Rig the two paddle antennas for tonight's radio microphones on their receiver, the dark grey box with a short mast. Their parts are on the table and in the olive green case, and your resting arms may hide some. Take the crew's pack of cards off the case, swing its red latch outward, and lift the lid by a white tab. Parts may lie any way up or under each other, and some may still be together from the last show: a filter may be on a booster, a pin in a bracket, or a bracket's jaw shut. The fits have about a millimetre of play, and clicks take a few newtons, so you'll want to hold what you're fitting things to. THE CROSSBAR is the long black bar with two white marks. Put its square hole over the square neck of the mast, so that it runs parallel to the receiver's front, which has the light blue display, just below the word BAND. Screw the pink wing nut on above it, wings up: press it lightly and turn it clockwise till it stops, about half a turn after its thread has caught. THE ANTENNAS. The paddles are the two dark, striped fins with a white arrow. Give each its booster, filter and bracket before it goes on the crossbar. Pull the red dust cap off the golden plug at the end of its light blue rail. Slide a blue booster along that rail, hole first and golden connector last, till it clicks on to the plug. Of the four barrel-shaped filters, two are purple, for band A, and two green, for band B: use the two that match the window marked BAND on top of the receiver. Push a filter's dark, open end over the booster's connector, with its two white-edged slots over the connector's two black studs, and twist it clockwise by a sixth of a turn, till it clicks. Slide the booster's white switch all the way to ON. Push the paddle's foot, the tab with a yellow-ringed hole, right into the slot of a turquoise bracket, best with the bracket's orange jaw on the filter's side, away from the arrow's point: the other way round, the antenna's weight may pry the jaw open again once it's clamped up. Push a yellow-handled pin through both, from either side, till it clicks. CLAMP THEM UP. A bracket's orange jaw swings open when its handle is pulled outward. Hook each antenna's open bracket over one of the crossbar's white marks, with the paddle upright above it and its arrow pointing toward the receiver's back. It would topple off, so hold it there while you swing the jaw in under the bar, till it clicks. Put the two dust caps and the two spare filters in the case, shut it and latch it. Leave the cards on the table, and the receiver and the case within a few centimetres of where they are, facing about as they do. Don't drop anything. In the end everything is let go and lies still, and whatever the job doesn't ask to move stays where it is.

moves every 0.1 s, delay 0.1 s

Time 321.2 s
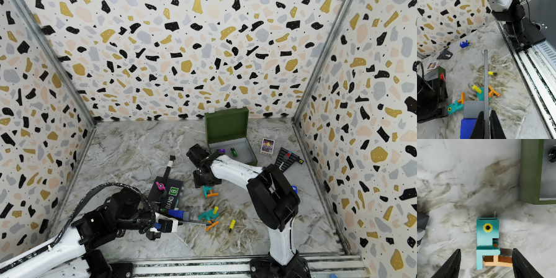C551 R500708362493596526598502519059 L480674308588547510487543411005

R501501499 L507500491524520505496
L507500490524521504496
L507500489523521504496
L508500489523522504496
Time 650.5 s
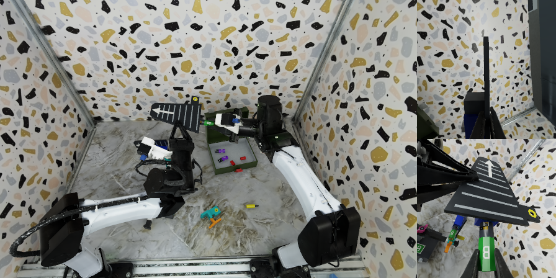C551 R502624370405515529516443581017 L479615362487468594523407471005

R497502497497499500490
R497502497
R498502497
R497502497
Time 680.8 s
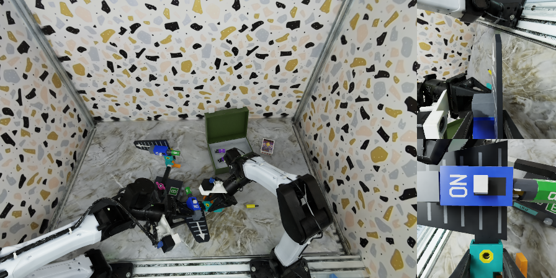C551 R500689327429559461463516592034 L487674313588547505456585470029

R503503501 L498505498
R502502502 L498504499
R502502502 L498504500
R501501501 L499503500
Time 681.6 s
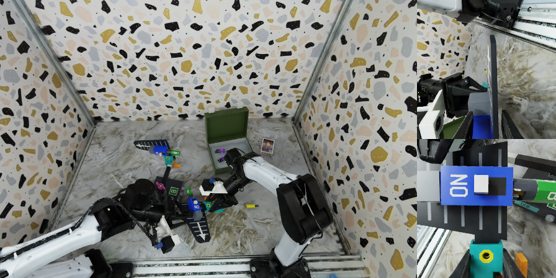C551 R501690327430560462464517592034 L487675312587549504455584468029

L490494500
L479489500
L473485503497499501511
L473485505493499501511
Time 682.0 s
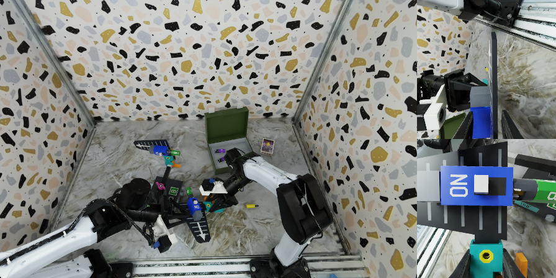C551 R501690327430560462464517592034 L483674313587548507456583466031

R501499508505506504490 L484489501493501501506
R504498516509512507490 L494490497496503500500
R506495521513517511490 L500492493499505499500
R506488523516518514490 L502490495501505498500
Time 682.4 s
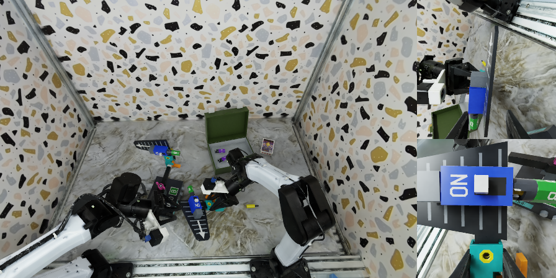C551 R503691330427560468470514594034 L477673315586551507456580458039

R504482524519517517490 L503489497502504497500
R503478524519517519490 L503488498503504497500
R503471523520516520490 L503489499502503498500
R502464523521515520490 L502493500502502498500
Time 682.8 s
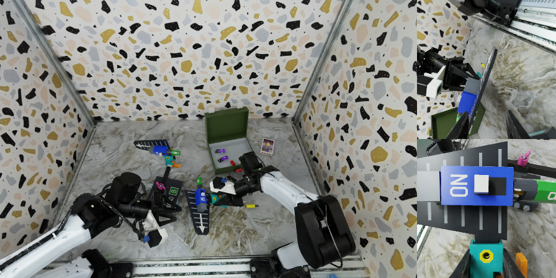C551 R507690335418556492490499599034 L477671314586550505456580460039

R499452524522512520490 L501497500
R497444523522510520490
R496449518519507517490
R496448513518506516490 L500502501
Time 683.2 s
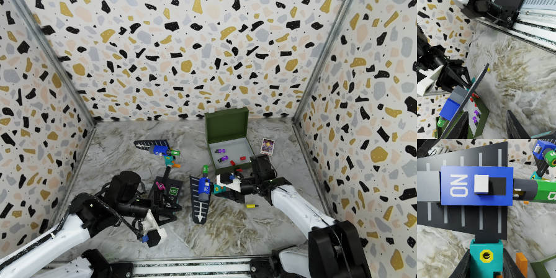C551 R509680341411543514506482598034 L477670314587549504456581462039

R497447510517505515490 L500502501
R498442509518506515490 L500502501
R499438506519505515490 L505506506495497501500
R499437504519505515490 L511509512490494501500
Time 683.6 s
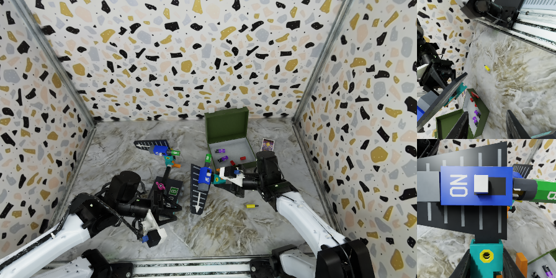C551 R508668344408531524516473595034 L477670314587549504456581462039

R500438502518505515490 L516511517486492500500
R500451502516504512490 L513506515490492499500
R501449499516503512490 L517504514490492498500
R502446496517503512490 L521505515490491498500
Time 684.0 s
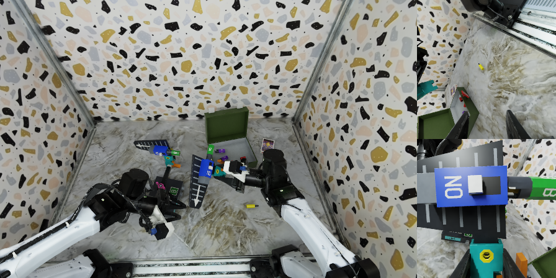C551 R508655344406519530523467592034 L481675317586551502457575449039

R503438494518504513490 L524511518487489499500
R502445495517504511490 L518507517491490499500
R503443492518504512490 L519504518491489498500
R504439491519504513490 L522505518490488498500
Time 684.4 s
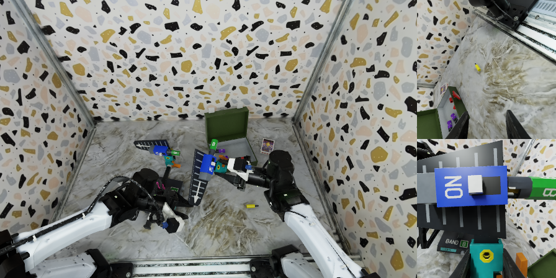C551 R509645342406509532527464589034 L486679320586552500460567438039

R506430488520505515490 L526510519488488499500
R506438490519505513490 L521505517491489499500
R507437487519504513490 L521503518492489498500
R508436484519504514490 L523502519491488497500
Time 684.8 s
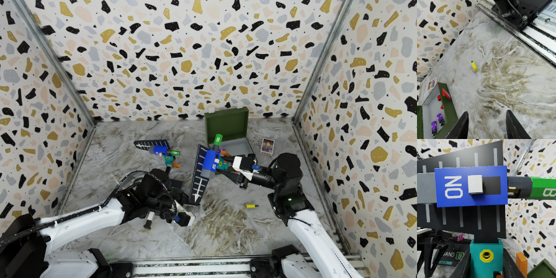C551 R509635339406499533531461587034 L492685322585553500464558427039

R510432480520504516490 L527507520488488498500
R509439482519504514490 L521505517491489498500
R508451488517505511490 L525506519489488498500
R506463494513505508490 L531509520487486497500
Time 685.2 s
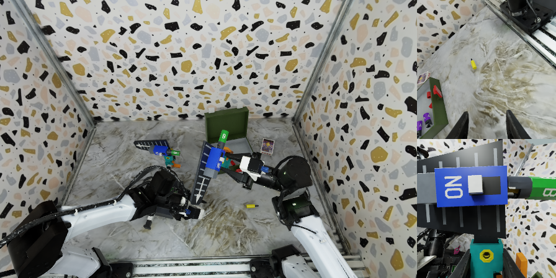C551 R510625334406489532534457584034 L497689325584554500470548417039

R505471498511505507490 L528508519489488498500
R505472498511506507490 L529511520487486498500
R505472498512506506490 L531510523485485498500
R505473498512506506490 L528507522488487497500
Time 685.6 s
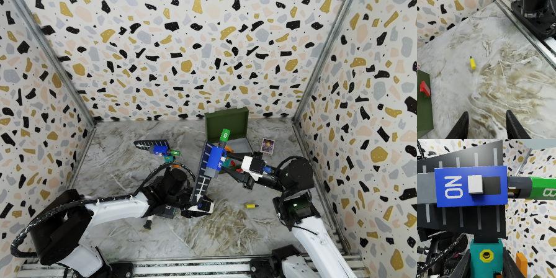C551 R511623334406487532534457584034 L505695329584554500478534409039

R505474498511505506490 L529512521487487498500
R504478498510504505490 L530515521486486498500
R503484498507503503490 L530513520487487498500
R502491499505502502490 L531517518487487498500
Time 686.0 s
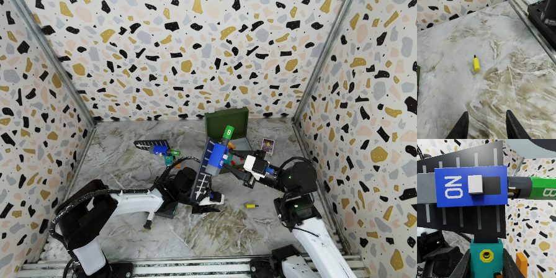C551 R512618334408481534539453579034 L513701334584555500487519403039

R501496499 L530517517488487498500
L531517517489488498500
R500503501 L526514515492490498500
R499504501 L522510513495491498500
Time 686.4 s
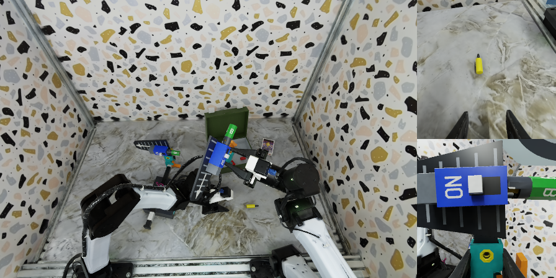C551 R512616333409478535541450577034 L521708337583555499496505400039

R499504501 L520507511498493498500
R499504501 L520506509499494498500
R500504502 L517506508500495499500
R500504502 L514506508501495499500
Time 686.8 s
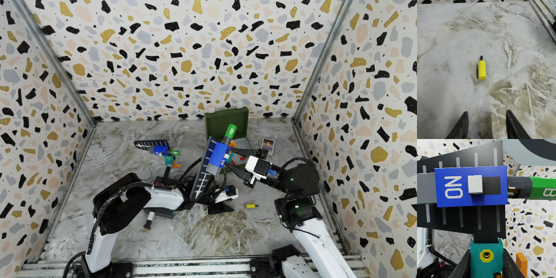C551 R512616333409478535541450577034 L526712338584555500500500400039

R500504502 L513505508501495499500
R500504502 L512504508501496499500
R500504502 L513504507501496499500
R500503501 L512504507501496499500
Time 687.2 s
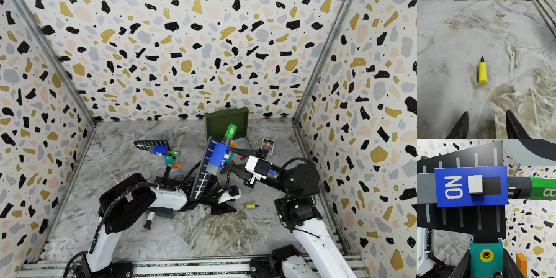C551 R512616333409478535541450577034 L529714338583555500501498400039

R500503501 L510503507502496499500
R500503501 L507502506502497499500
R500503501 L506500506503497499500
R499503501 L506499506503497499500
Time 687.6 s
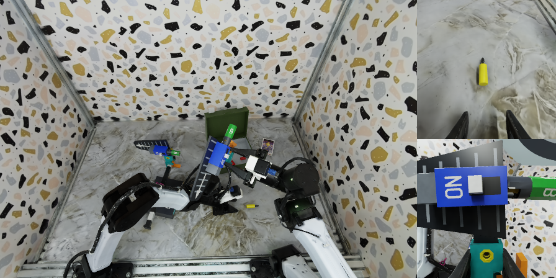C551 R512616333409478535541451577034 L530715339583555500502497400039

R499503500 L506499507503497499500
R500502500 L506499506503497499500
L504500505502497499500
L502500504
L501500502
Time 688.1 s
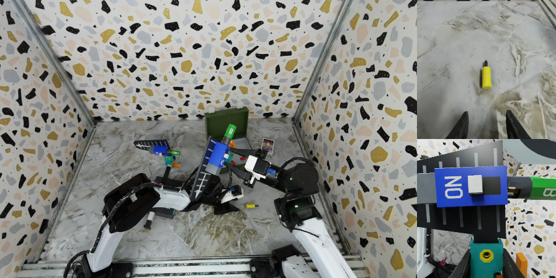C551 R512616333409479535541451577034 L532715340584555503504499400039

hold
hold
hold
hold
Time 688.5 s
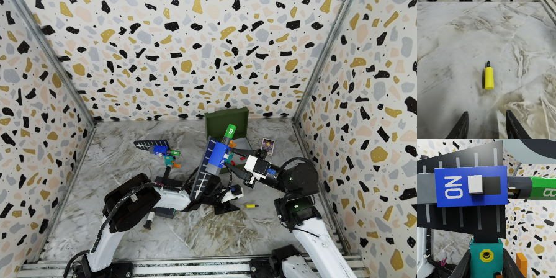C551 R512616333409479535541451577034 L532715340584554504505500400039

L509505499
L517509499500501501500
L516508499
L514509499
L512508500
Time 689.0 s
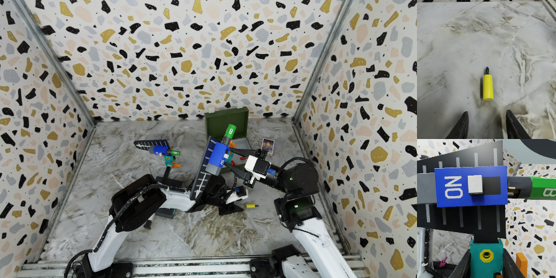C551 R512616333409479535541451577034 L537717340584554503504500400039

L511508501
L509509500
L507509499
L507508501
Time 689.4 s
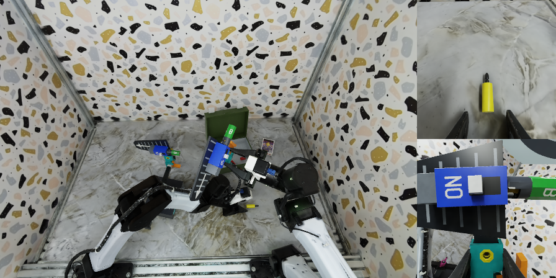C551 R512617333409479534540451577034 L541719340584554503504500400039

L504506500
L503505500
L504505499
L506506500
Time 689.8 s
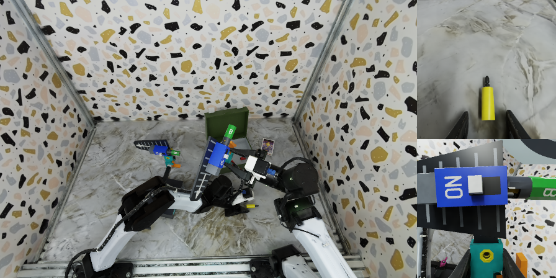C551 R512617333409479534540451577034 L543721340584554504504500400039

L506506499
L502506499
L499506498499500503500
L497506499499500503500
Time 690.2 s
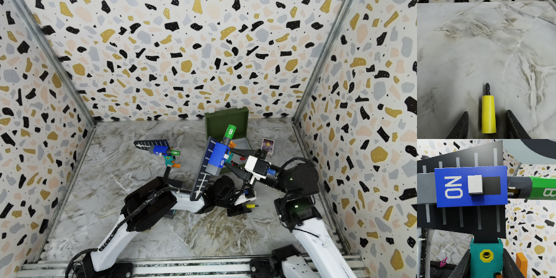C551 R512616333409479534540451577034 L545721340584553504504501400039

L497507499499500503500
L497506499498500503491
L497506499498500503491
L497506499499500503482
L497506498499500502482
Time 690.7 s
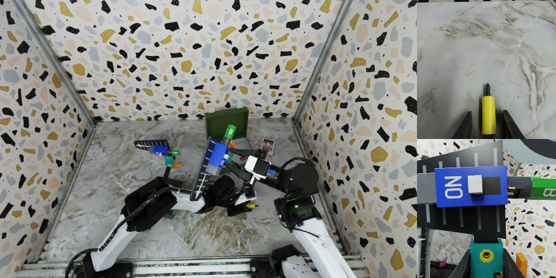C551 R512616333409479534540451577034 L545721341584554504504501400028

L497506498499500502484
L497506498499500502488
L497506498499500502490
L497506498499500502490
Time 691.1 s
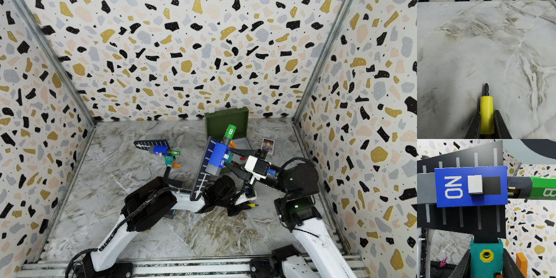C551 R512616333409479534540451577034 L545721341584554504504501400013

L497506498499500502495
L497506498499500502495
L497506498499500502495
L497505498
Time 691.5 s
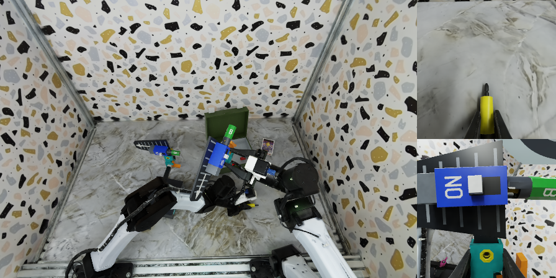C551 R512616333409479534540451577034 L545721341584554504504501400013

L497505498
L497505498
L497505498
L497505498
L497505498
L497505498
L497505498
L497505498
L497505498
L497505498
L497505498
L498504498
L497493498
L497481499
L500467506499502502490
L503455514500505501490
L505439530502510500490
L505423542503515497490
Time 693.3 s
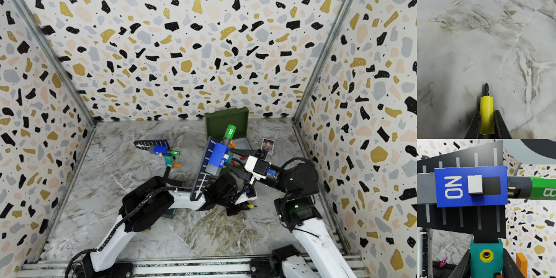C551 R512616333409479534540451577034 L543720340579562500503496400013

L508426540505512492490
L502424537505514489490
L495431527503517491490
L491419526504519488490
